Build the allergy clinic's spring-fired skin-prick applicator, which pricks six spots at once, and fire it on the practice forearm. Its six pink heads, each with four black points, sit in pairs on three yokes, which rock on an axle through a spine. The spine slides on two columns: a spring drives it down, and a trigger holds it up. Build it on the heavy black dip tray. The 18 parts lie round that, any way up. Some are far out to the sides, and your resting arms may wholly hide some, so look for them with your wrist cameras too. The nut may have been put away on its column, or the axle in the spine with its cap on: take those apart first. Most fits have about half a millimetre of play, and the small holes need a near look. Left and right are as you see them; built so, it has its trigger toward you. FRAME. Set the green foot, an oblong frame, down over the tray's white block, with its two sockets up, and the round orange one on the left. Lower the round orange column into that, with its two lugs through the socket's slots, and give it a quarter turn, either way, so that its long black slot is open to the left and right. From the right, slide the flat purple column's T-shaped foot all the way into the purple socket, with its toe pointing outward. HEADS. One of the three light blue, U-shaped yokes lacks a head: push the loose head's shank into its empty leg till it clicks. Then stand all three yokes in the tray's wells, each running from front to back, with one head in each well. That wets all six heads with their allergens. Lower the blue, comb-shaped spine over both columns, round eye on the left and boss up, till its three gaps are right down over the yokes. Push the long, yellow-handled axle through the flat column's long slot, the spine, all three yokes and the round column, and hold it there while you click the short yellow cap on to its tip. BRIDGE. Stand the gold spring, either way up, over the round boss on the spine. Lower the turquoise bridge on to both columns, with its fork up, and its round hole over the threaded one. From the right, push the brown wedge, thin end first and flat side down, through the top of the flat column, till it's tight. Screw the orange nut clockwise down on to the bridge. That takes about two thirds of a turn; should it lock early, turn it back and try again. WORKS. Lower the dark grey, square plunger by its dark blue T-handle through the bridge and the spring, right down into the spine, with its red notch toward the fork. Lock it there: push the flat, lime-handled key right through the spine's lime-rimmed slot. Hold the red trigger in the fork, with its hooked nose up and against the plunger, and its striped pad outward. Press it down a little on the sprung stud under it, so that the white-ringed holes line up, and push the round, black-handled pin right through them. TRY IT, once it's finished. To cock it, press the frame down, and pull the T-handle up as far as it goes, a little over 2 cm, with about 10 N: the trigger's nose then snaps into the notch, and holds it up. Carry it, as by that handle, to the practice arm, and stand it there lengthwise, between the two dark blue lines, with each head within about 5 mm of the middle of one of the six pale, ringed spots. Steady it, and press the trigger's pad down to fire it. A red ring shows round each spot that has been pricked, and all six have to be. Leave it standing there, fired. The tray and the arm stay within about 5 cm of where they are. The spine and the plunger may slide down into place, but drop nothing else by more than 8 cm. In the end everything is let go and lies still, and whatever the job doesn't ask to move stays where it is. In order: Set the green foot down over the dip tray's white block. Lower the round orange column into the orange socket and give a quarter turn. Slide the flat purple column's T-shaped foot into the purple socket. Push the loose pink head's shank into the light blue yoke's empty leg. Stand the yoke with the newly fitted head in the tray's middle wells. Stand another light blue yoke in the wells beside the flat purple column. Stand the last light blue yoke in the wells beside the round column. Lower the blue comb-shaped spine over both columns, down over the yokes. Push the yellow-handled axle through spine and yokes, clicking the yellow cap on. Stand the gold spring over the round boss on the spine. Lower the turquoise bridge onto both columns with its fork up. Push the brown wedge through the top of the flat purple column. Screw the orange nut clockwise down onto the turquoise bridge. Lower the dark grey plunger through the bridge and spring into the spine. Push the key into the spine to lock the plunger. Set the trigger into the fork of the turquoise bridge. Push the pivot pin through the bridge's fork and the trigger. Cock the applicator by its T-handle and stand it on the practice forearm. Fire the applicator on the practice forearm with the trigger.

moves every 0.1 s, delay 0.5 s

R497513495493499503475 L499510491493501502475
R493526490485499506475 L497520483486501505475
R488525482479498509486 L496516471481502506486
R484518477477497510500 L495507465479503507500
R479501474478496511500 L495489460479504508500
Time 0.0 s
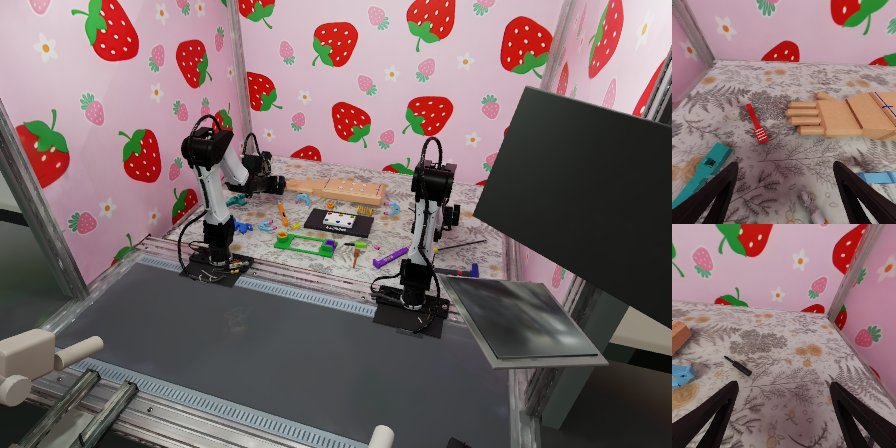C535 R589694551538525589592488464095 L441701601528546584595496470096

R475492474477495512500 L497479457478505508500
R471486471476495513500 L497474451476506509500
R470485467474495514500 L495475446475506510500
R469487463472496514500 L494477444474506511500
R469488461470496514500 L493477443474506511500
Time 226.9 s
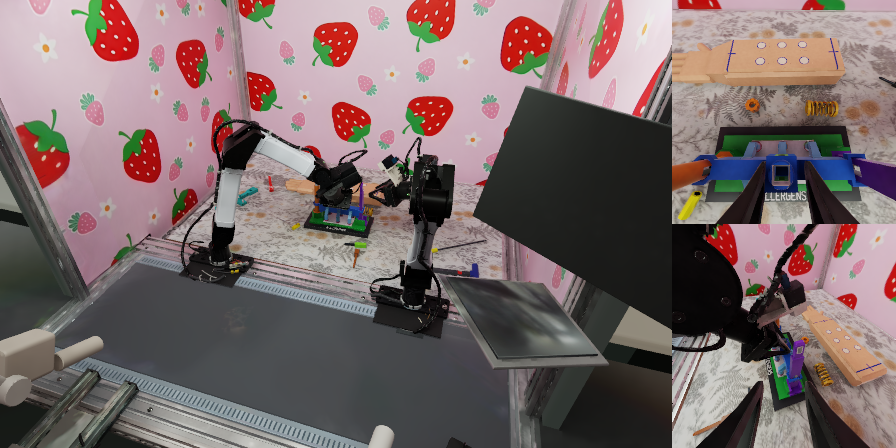C535 R530674541421534551554499584044 L505696558521572567596499471039

L500495501
L500495500
L500496501
L500498501
hold
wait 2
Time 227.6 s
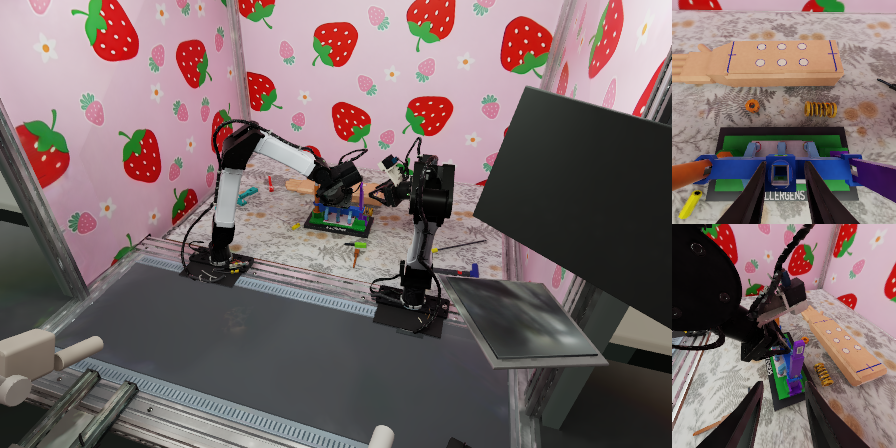C535 R530674541421534551554499584044 L505696558521571567596499471039

L496499498500499501500
L493498495499499502500
L491492489
L490486483
L488483477
L484483475499501500500
L474491474498504501505
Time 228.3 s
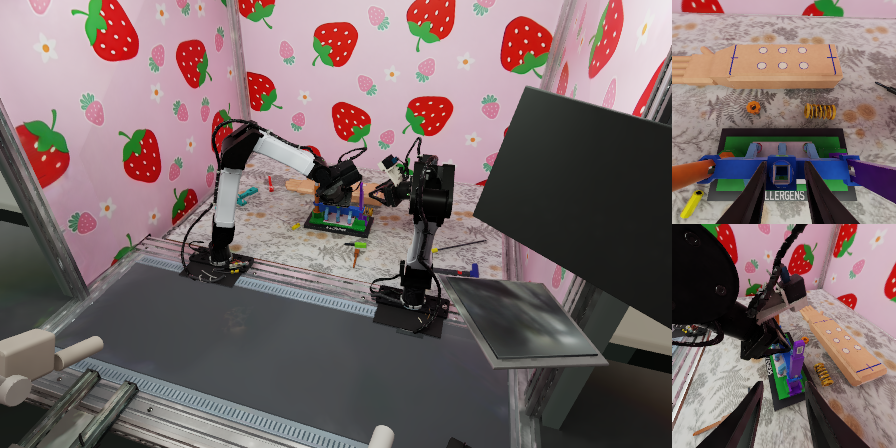C535 R530674541421534551554499584044 L505694558521571567596499472039

L464499474498506502505
L467508481497505504500
L468514482497509504500
L468519481496513504500
L472520482496513504500
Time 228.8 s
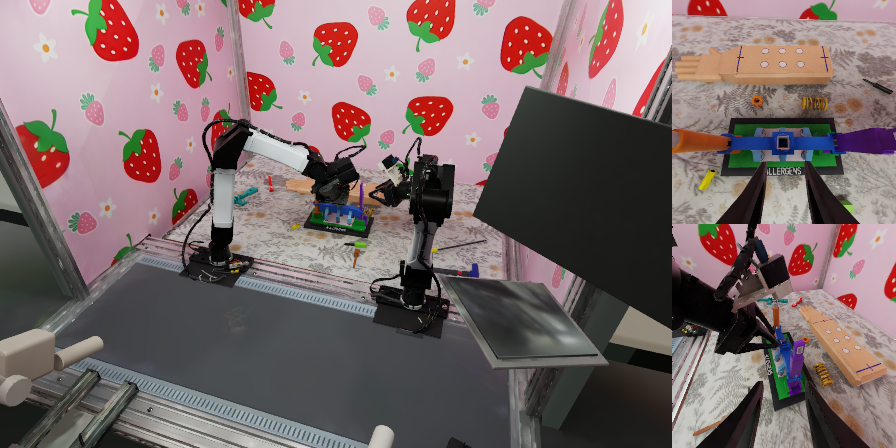C535 R530674541421534551554499584044 L502686550525570567595495470041

L476519487497517501500
L477523492498520500500
L478525493498519501500
L480525498500518500500
L485525501501520498500
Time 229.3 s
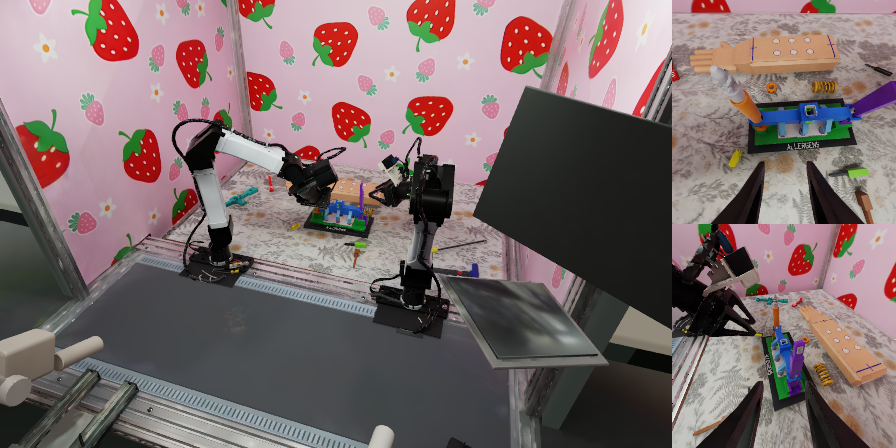C535 R530674541421534551554499584044 L487688544528571564593497463043

L486526501501518499500
L488524502502516499500
L494520503502515498500
L491522504502513499500
L496516501501511499500
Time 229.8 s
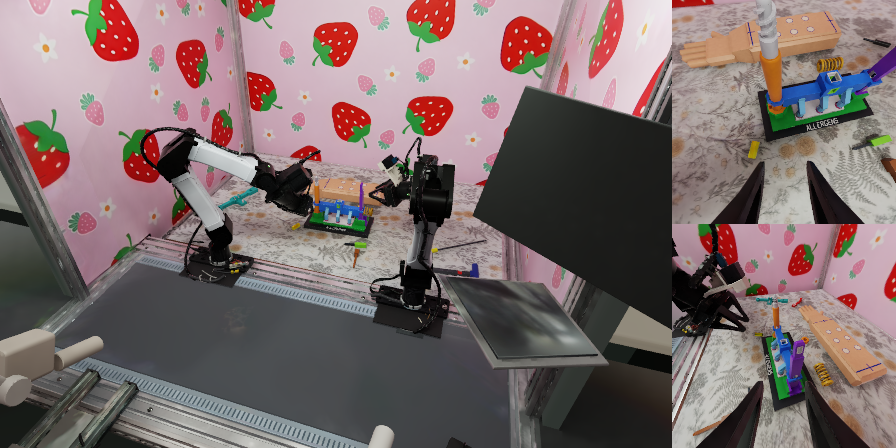C535 R530674541421534551554499584044 L475694543538572558585497448043

L500512499501509499500
L500511499500507499500
L496513500499505499500
L496513499499504500500
L498511498499504500500
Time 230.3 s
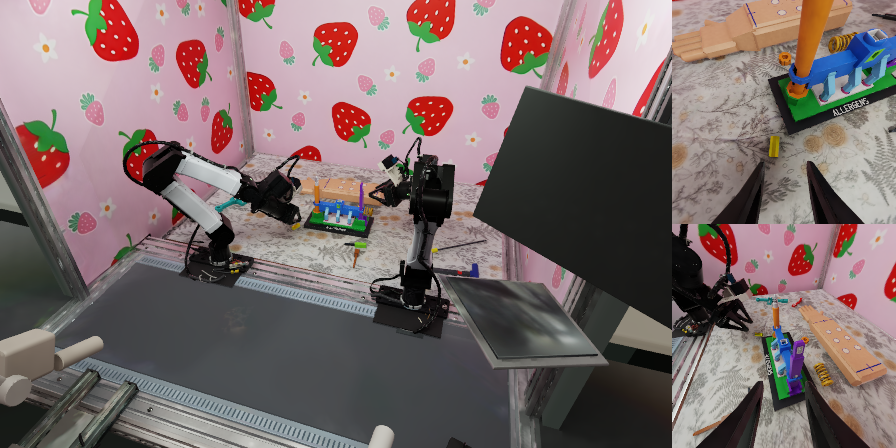C535 R530674541421534551554499584044 L464704546544570556579499438043

L499510498499504500500
L497510499498503500500
L496511499498503500500
L498510498498503499500
L500509496498504499500
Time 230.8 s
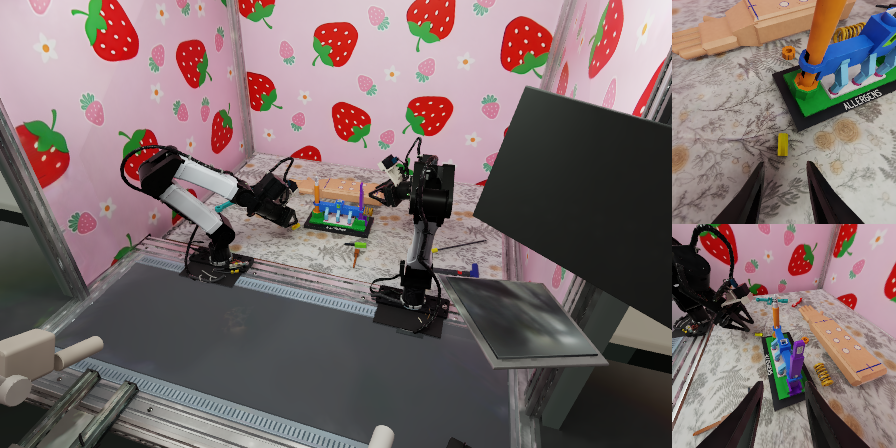C535 R530674541421534551554499584044 L462706547545570555578500437043

L503507496499504499500
L504506496499504499500
L503506496499504499500
L503507496498504500500
L502506496498503500500
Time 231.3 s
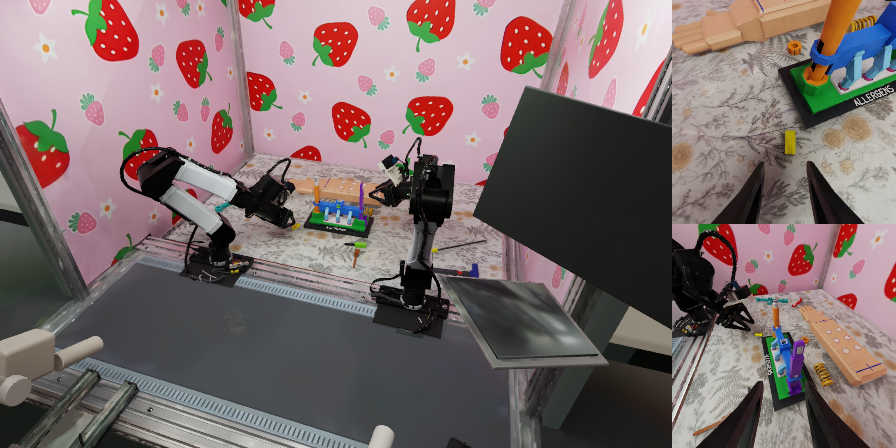C535 R530674541421534551554499584044 L460708548544571556578501438043

L502503498
L501501499
hold
hold
hold
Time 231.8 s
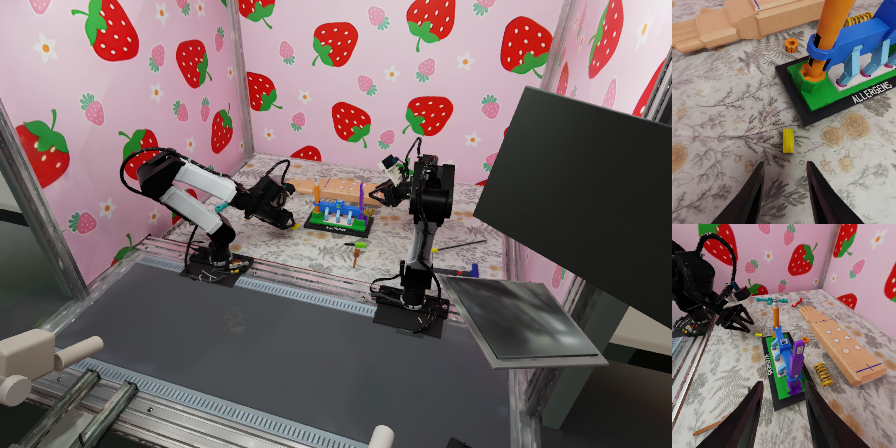C535 R530674541421534551554499584044 L460709547546571554576500435043

L505497503502500497500
L510493506503501494500
L513497509504501494500
L514502511503501495500
L512508510502500497500
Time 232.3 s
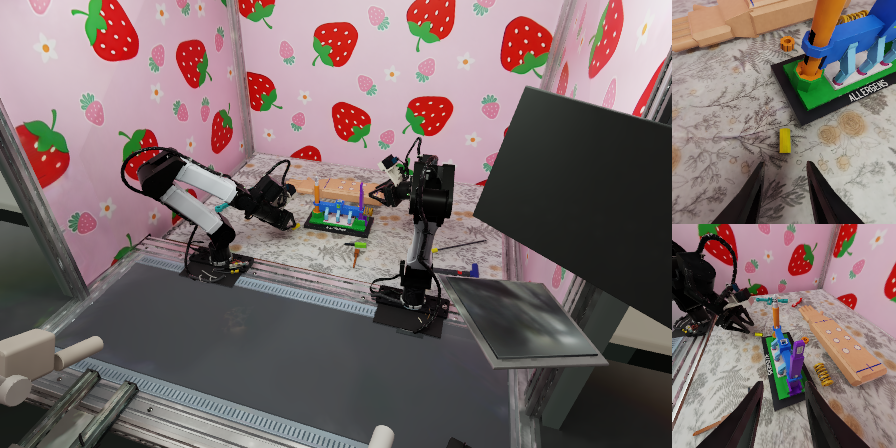C535 R530674541421534551554499584044 L461710547547571553576499435043

L509509508501500499500
L506507506
L506500506502500497500
L504501504501500498500
L502504503500500500500
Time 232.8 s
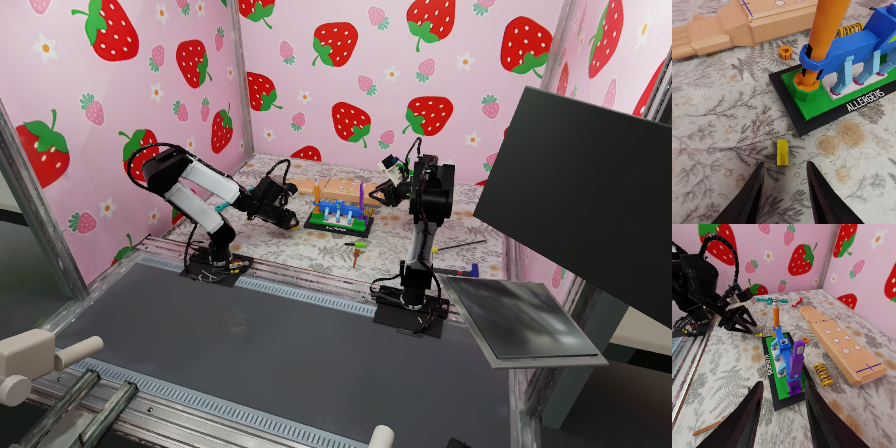C535 R530674541421534551554499584044 L464712550549569554575498434043

L500506502500500501500
L499507501499500502500
L499507500499500502500
L499504501
L500502501
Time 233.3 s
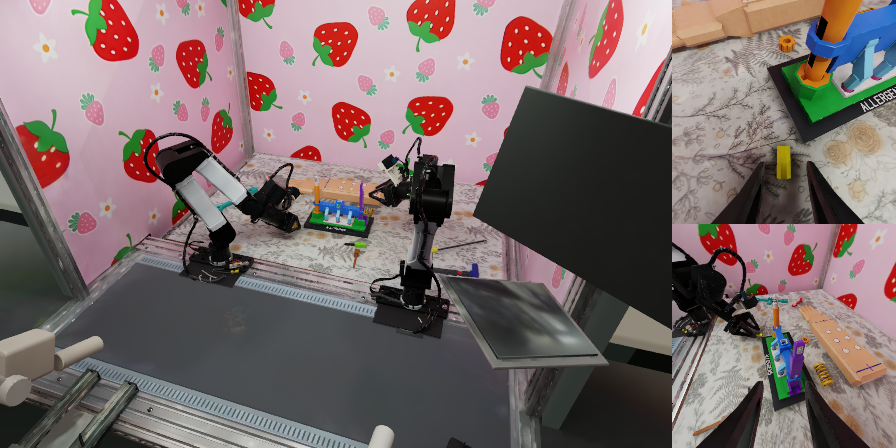C535 R530674541421534551554499584044 L465715551548569554576498435043

hold
hold
L500500500500500500460
L500500500500500500460
L500500500500500500479
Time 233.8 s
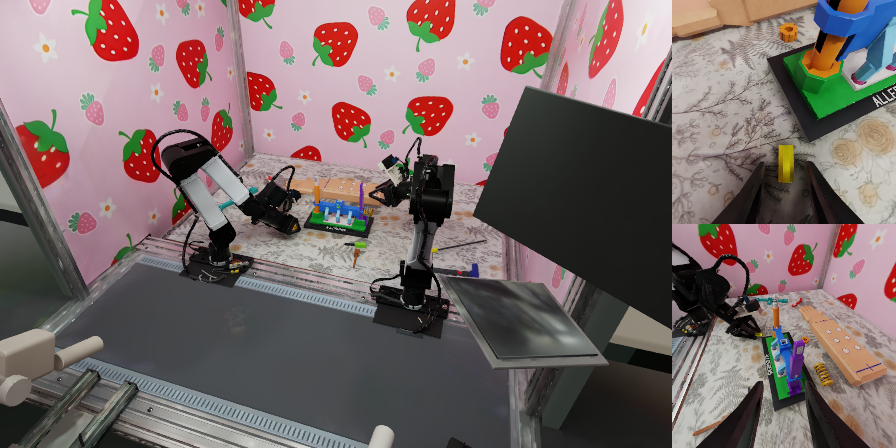C535 R530674541421534551554499584044 L464718551546571553576499435043

L500500500500500500488
L500500500500500500488
L500500500500500500488
hold
hold
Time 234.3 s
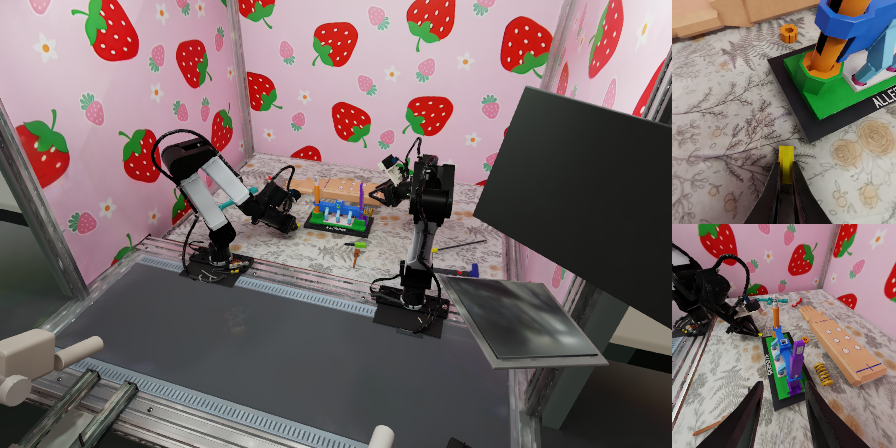C535 R530674541421534551554499584044 L464717552547571553576499435013

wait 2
R504506498499501496500 L496502497498500503490
R507512496498502493500 L491504494496500506490
R513517493497504486500 L491495495496500506490
R517520490498505481500 L492486495497499505490
R521521487498504477500 L502474496500500501490
R525520485499504474500 L511466497502500498490
R525520485498503474500 L520469492503503497490
R524519485498502475500 L526473489504506496490
R521517486497501478500 L526478488504506496490
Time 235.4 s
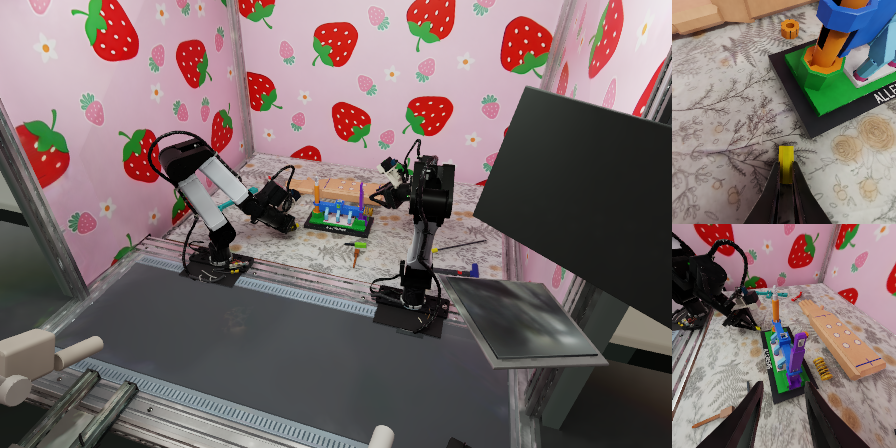C535 R531677540424540551555497584044 L463717551545573552576500435013

R521516487497500478500 L530479488504507495490
R520515487497500478500 L535478488505509494490
R519514487497499479500 L537478488505509493490
R521514486496498478500 L541478488506511491490
R523515485496497476500 L545479487506513490490
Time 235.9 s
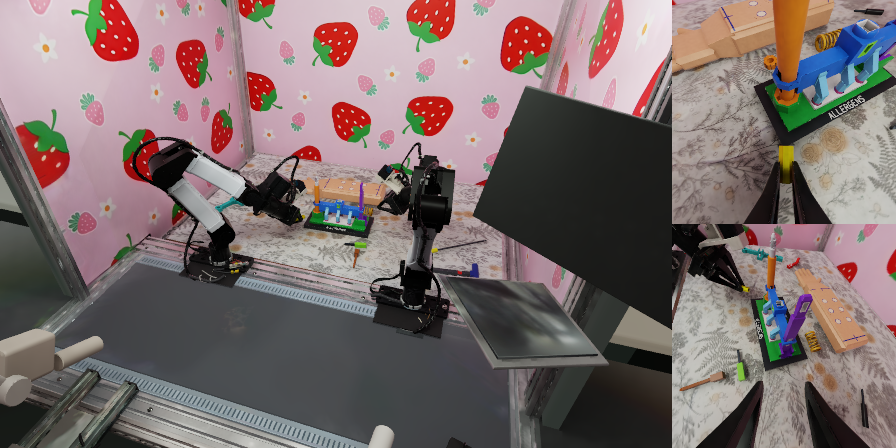C535 R538683536441561553553480582044 L471705547553568550570499428013

R518512487496498480500 L536481491506510491490
R518513486495497479500 L536483489505511491490
R520513485495495477500 L537485488505511491490
R523515484494494474500 L534491488504511494490
R524515484493493472500 L529495489503509495490
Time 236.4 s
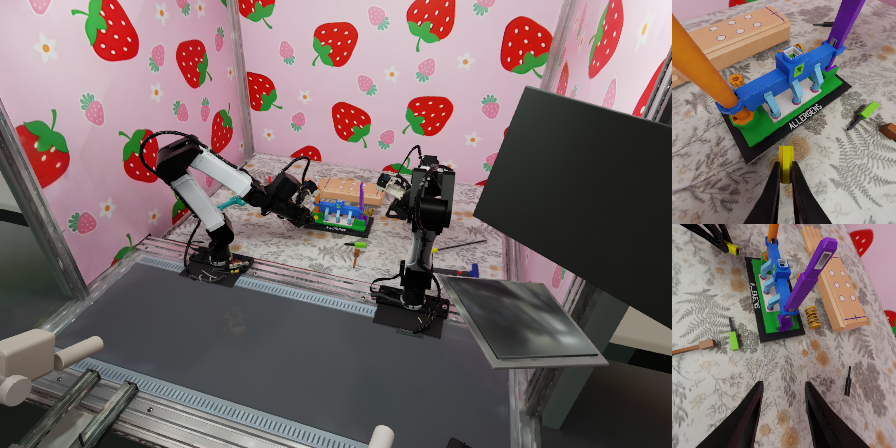C535 R544688533456574551547471583044 L482703541562565545560499420013

R524515483492492472500 L520491493502506495490
R525515483492492472500 L515488496501504495490
R526515483491491472500 L512486498501502495490
R526516482490491472500 L511487499501501496490
R526518481488490472500 L510488499501501496490
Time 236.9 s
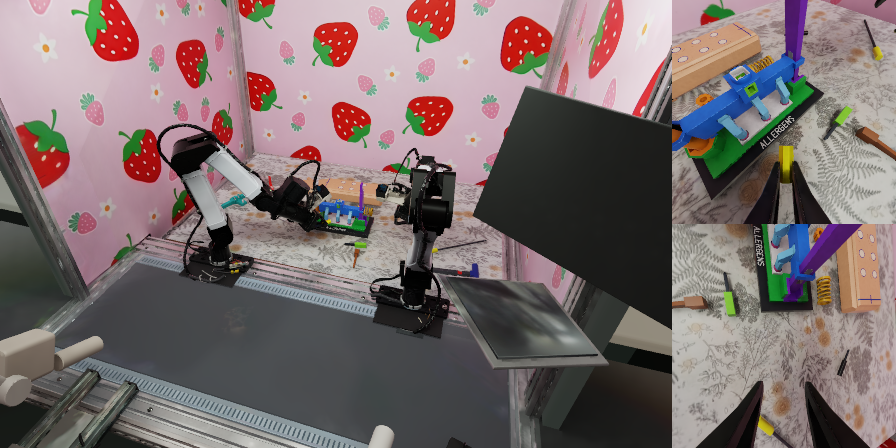C535 R551693529474585545533464587044 L492704537569561539548500413013

R526519480487490472500 L509489499501501496490
R525520479486490473500 L507492499501501497490
R525521478485490474500 L504495499
R524521477484490475500 L502497499
R523521477484489475500
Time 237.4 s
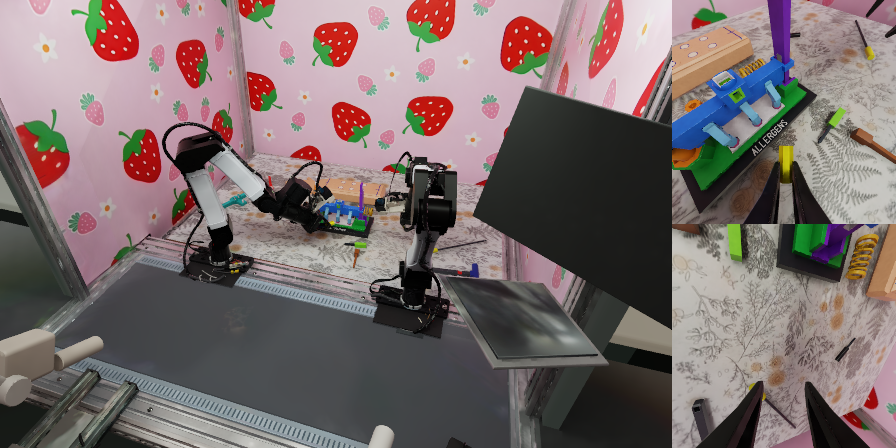C535 R558697526500593537509463592044 L495703536571560537546500411013

R522519477485490476500
R520517479486490478500
R517513483489493483500
R515511485490494486500
R514510485491495487500
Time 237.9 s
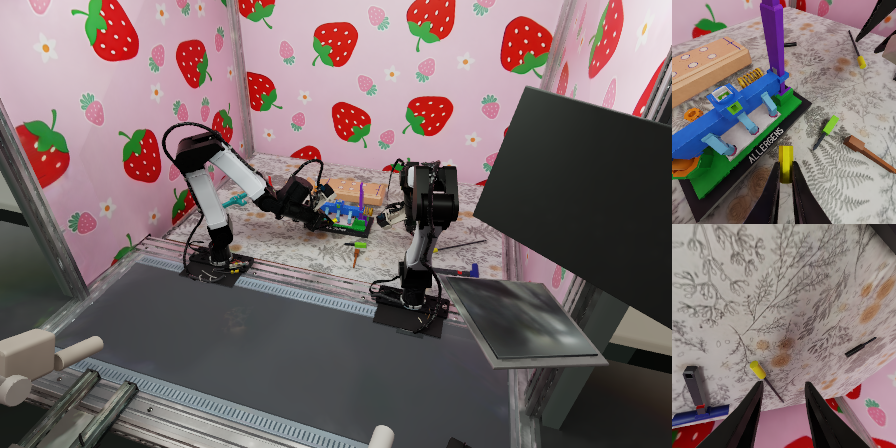C535 R564703522522593528487475596044 L496701536573557537545500411013

R513511484490495487500
R511512482489495488500
R510513482489495489500
R509511483490496492500
R508509484492498493500
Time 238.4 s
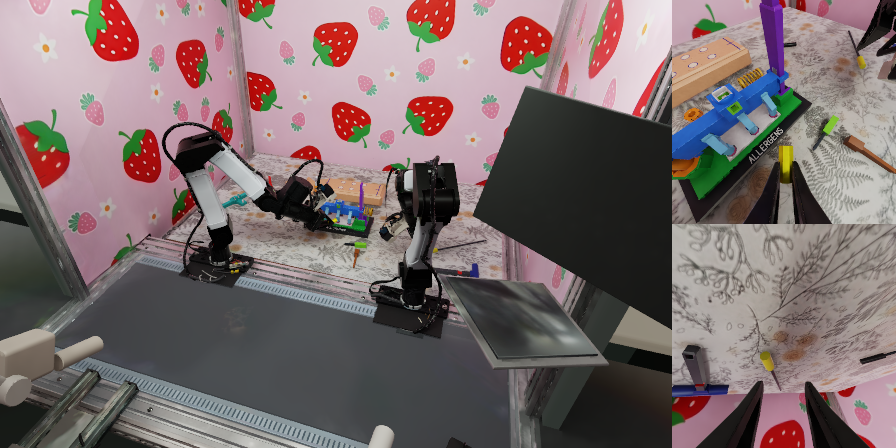C535 R569706520536591522475487596044 L496701535573557537545500411013

R507506486494499495500
R506506486494499495500
R505506486494499496500
R505506486494499496500
R505505488495499496500
